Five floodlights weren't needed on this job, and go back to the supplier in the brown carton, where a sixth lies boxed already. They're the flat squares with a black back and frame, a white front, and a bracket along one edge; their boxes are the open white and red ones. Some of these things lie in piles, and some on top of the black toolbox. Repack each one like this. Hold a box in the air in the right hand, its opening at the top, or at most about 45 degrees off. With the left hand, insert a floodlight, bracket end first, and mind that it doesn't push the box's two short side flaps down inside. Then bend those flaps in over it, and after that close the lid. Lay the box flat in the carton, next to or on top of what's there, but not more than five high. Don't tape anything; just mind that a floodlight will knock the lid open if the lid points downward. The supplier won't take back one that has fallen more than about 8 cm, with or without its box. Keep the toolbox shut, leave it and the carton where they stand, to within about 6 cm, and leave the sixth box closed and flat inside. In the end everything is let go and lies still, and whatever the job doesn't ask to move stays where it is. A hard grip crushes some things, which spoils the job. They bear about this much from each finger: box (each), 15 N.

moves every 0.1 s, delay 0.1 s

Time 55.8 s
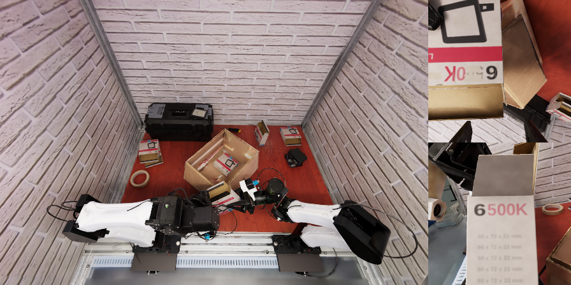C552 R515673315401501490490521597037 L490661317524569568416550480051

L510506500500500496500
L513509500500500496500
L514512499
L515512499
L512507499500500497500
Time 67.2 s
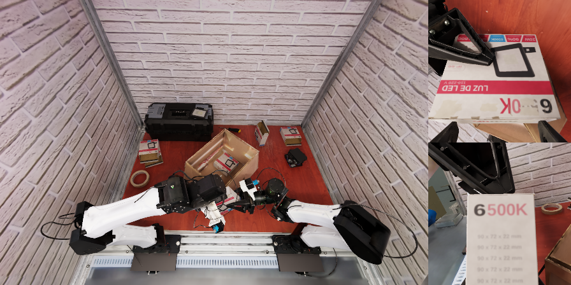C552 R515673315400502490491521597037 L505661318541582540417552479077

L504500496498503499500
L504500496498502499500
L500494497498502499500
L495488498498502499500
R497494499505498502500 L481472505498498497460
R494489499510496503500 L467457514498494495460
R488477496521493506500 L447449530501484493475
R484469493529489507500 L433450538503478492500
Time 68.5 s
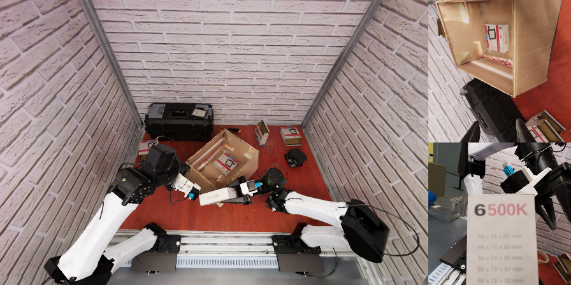C552 R508650313405491471477461589037 L470653340536572559451568446035

R481486521537498501500 L449534543512481491500
R478496544534506496500 L451531545515482492500
R477507561531513491500 L450528547517481493500
R482522575525518485500 L447527548519480495500
R487532581521521481500 L444525549520479496500
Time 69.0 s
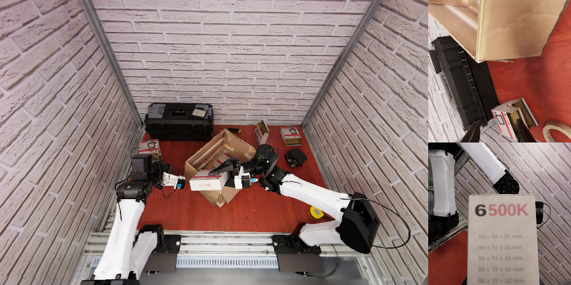C552 R499638330403500476485421560037 L449675354525564573477577440035

R499542582520521476500 L441524551520477497500
R509546581520520472500 L438523553520476498500
R519553573518516469500 L436521554521474499500
R526560565516512466500 L432518554523473501500
R520573541506506468500 L432510554524473503500
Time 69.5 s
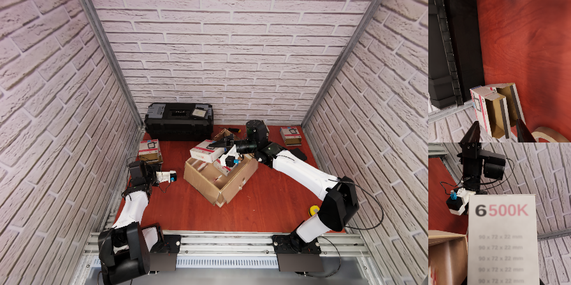C552 R501646364404526508478410538037 L430699370509556582499583444035

R511582521497502472500 L432505554524473505500
R503585504490499477500 L444492550522478506500
R497580498487498482500 L455483546519483507500
R496567495488498486500 L464472540517487507500
R496558493488498489500 L470473533513489506500
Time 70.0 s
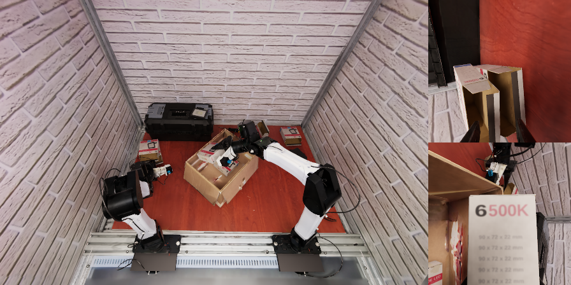C552 R502670373414549510458418540037 L417708386493543590506590457035

R500542491490498492500 L477482519508490504500
R502530490492498494500 L481490510504491502500
R502521489493498495500 L483493506502492502500
R502518489493498496500 L483494505502493502500
R502518489493498496500 L484494504501493502500
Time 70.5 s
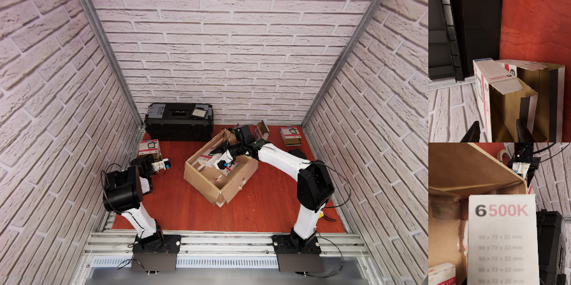C552 R502677373416553509455421542037 L414705390490538592505593462035

R502518489493498496500 L484494504501493502500
R502517489493498496500 L486494504501494501500
R502515490493498497500 L490498502500495501500
R502510493495498498500 L495501499
R501503496 L497503498
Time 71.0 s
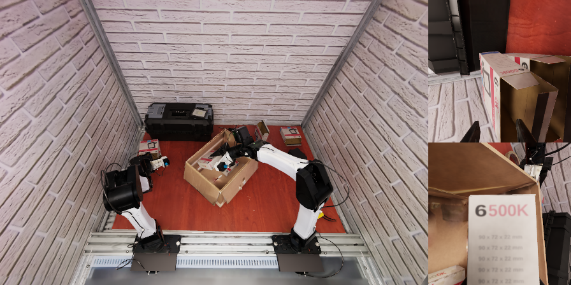C552 R502681371418557506452425546037 L411703391484536592505593465035

R500499498 L499503498
R499496499 L500503499
R499496500 L501503499
R499496500 L501503499
R499496501 L501503499
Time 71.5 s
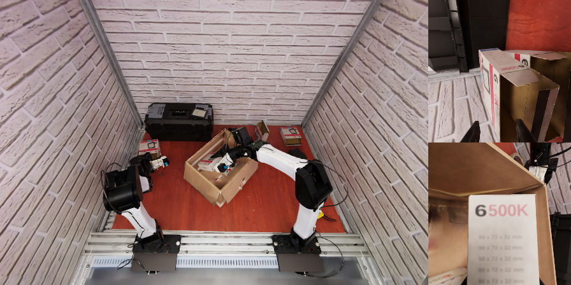C552 R502682370418557504451426546037 L411703391483536592506593464035

R499497501 L501502499
R500497502
R500497502
R499497502
R499497501
R499497501
R499497502
R500498502
R500498501
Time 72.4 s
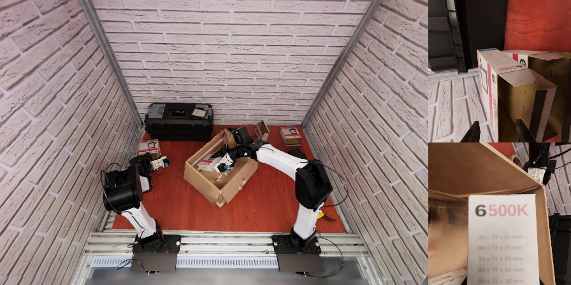C552 R502681370417556503451426546037 L411703391484537592506593464035

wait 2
R498513502499501498500
R495526503497501496500
R494539504495501494500
R493546504494501493500
R493542504495501493500
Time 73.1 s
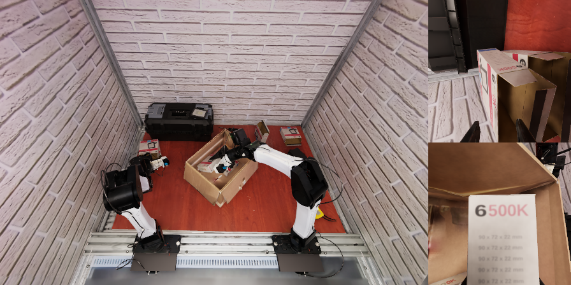C552 R501691370420560500448430550037 L411703391484537592506593464035

R493535505497501494500
R494526507499502495500
R495522506499502495500
R496520505499502495500
R497520505499502495500
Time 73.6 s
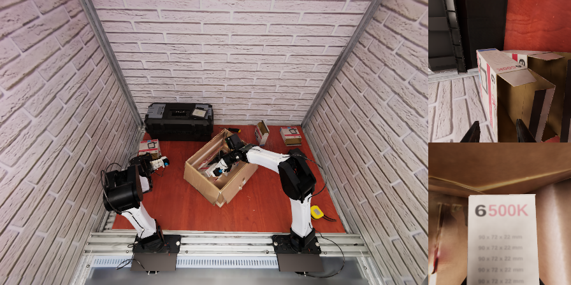C552 R498701371423563496445435553037 L411704391484537591506593464035

R498521503498502495500
R498521503498502495500
R499516502499502495500
R500511502500502496500
R500507501500502497500
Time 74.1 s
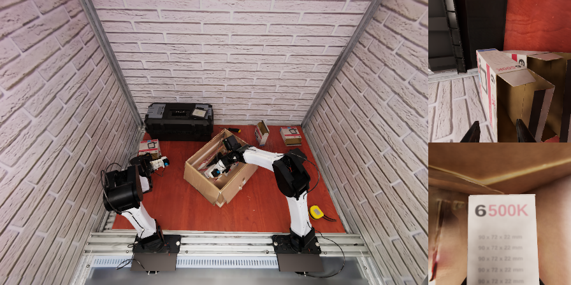C552 R498706372424565495443438554037 L411704391484537591506593464035

R501506501500502497500
R501508501496502493540
R501511501492502488540
R505519496487502484534
R513530488483502480514
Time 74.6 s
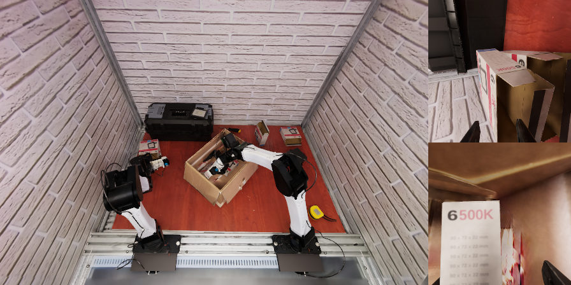C552 R495703375426567495442439554082 L411704391484537591506593464035

R521538481480502477507
R523540479479501475500
R524535477481501477500
R525530476484501480500
R525525476487500483500
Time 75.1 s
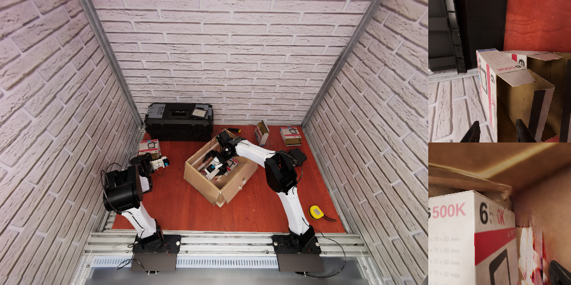C552 R498710372438577483433461563089 L411704391484537591506593464035

R522520479491500487500
R519517482493500490500
R519516482495500492500
R519515482495500493500
R518509484497500494500
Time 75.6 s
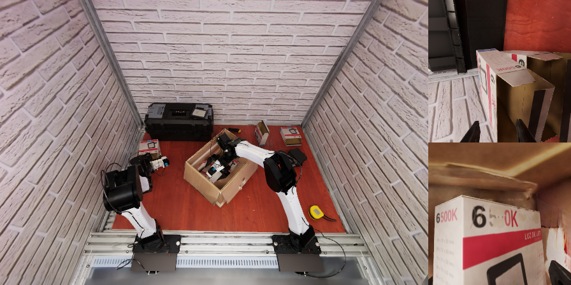C552 R502715367444580477431471566089 L411704391484537591506593464035

R513500490499500496500
R512500492499500495500
R512500492499500495500
R512500492499500495500
R512500492499500495500
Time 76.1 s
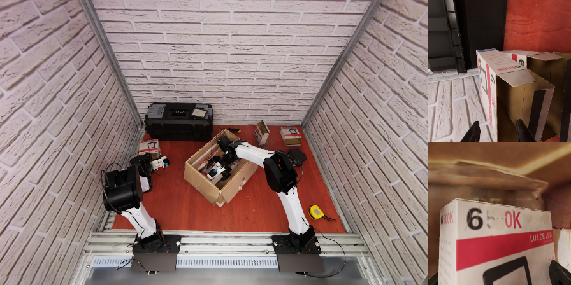C552 R502715367444580478431469566089 L411704391484537591506593464035

R511500493498500495500
R509500494498500496500
R506501496498500497500
R504501496
R502501497
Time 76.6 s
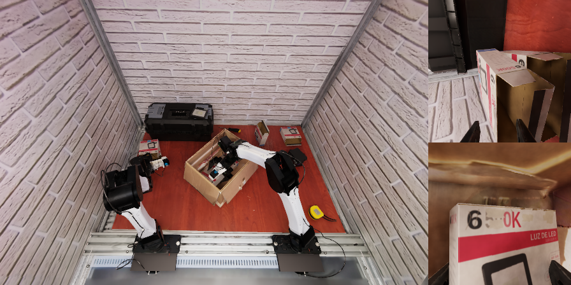C552 R505715365447581477430472565089 L411704391484537591506593464035

R501501498
R501501499
hold
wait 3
R500490499498500498500
R500478499497500497500
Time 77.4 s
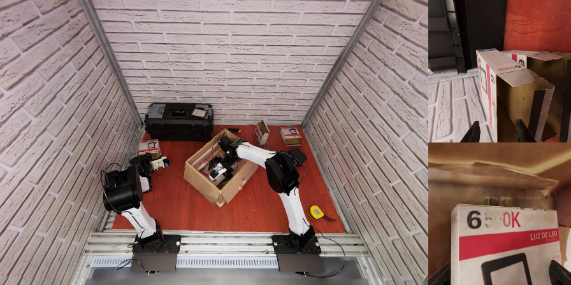C552 R505715365448582476429474566089 L411704391484537591506593464035

R498464503500500500500
R495456507504500504500
R495458506509500510500
R494456508514500516500
R491457510519500521500
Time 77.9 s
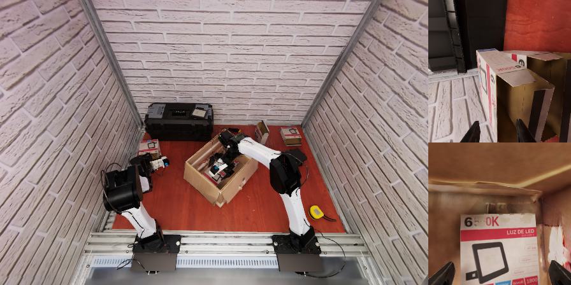C552 R507700363445581480430469565089 L411704391484537591506593464035

R487458514521499524500
R484460519522499526500
R482459522523499527500
R482457522524499528500
R482453521525498529500
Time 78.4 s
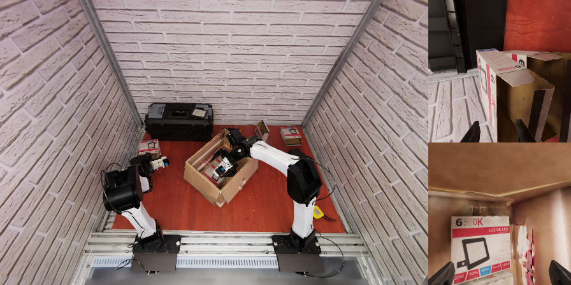C552 R506691364431572494439446557089 L411704391484537591506593464035

R483460519519498523500
R485468517514499518500
R487478515509499513500
R490485511506499509500
R492486509505499508500
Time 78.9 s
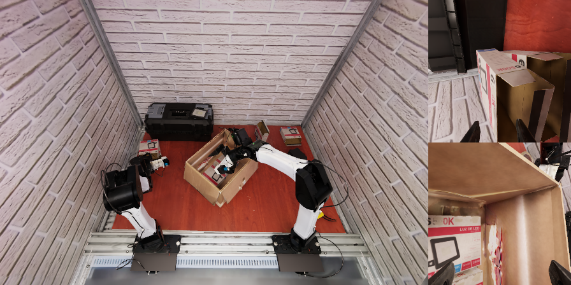C552 R503684367421561502447431549089 L411704391484537591506593464035

R492487509505499508500
R493488508505499507500
R495491506504499505500
R497495504503500503500
R498498502
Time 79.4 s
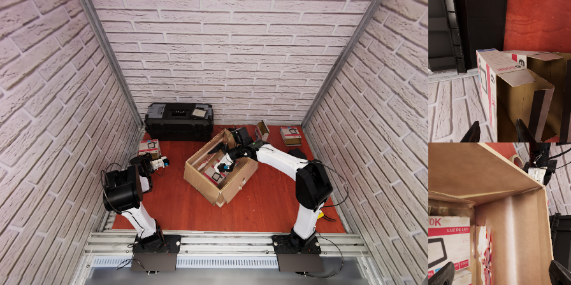C552 R502681369417556503451426546089 L411704391484537591506593464035

hold
hold
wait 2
R502490498501500501500
R504479498503500502500
R508455496506500506500
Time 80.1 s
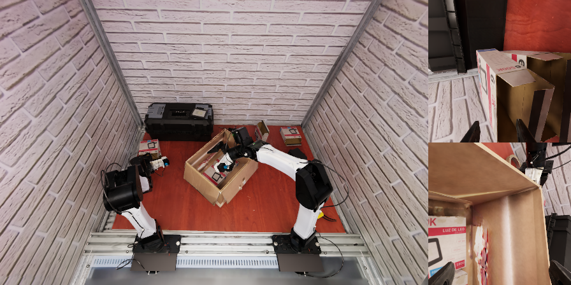C552 R502679370417555505453424545089 L411704391484537591506593464035

R512436494509500509500
R523433497504506509500
R531438500498512508500
R539464506487521503500
R543489510478527499500
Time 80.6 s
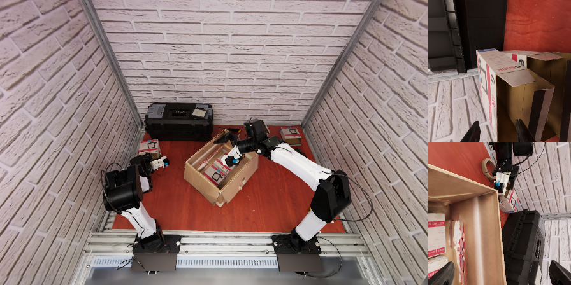C552 R511656369412544517466417544089 L411704391484537591506593464035

R546509512471531497500
R549521514468534496500
R550523515468536497500
R551520515469537497500
R551517514471538499500
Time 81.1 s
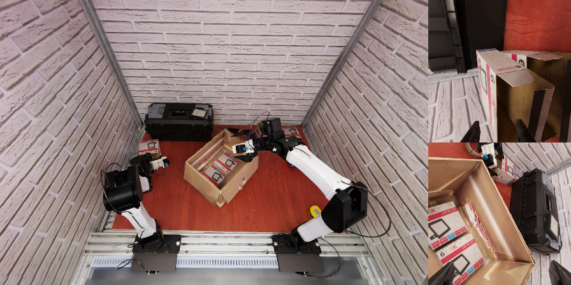C552 R529658373422553533490438578089 L411704391484537591506593464035

R552516514472538500500
R552518513472539501500
R552518513473539501500
R553518512474540502500
R553518512475540502500
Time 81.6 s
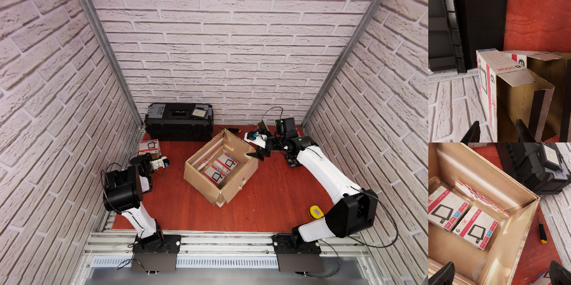C552 R548661378439564547532465588089 L411704391484537591506593464035

R554516511477541503500
R553514511478541504500
R554512512480542504500
R554510513481542505500
R554509514483542505500
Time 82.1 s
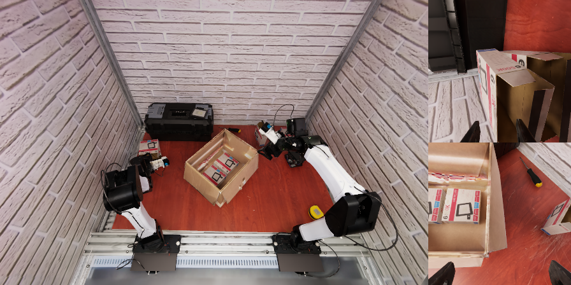C552 R567666382459574554573491568089 L411704391484537591506593464035

R553510516483543505500
R553514516484543505500
R554516515485544505500
R556517514487544505500
R556516515489545505500
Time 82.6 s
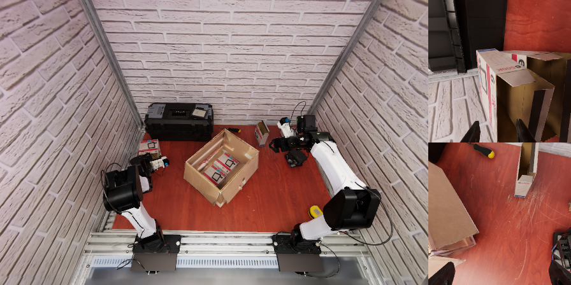C552 R586669386481581555597508522089 L411704391484537591506593464035

R556517516490545504500
R556519516490545504500
R557522515491545504500
R558525514491546504500
R558531512492546503500
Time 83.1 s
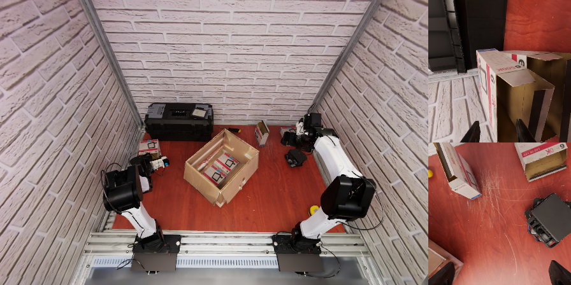C552 R604676392502587550593517468089 L411704391484537591506593464035

R558535513493546502500
R559541512495546501500
R560543515497546499500
R554536515499541498500
R547529515501535496500
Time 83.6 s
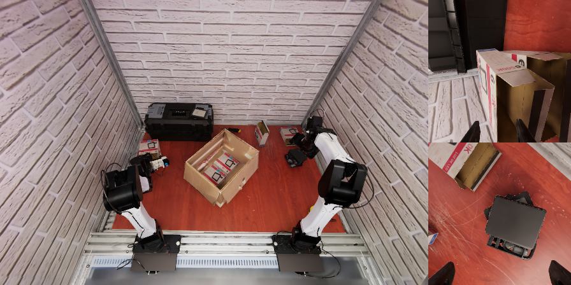C552 R623693395519592534562516423089 L411704391484537591506593464035

R533514511502523495500
R522504508502514494500
R515499506501508494500
R513499506500505494500
R512500505499503494500
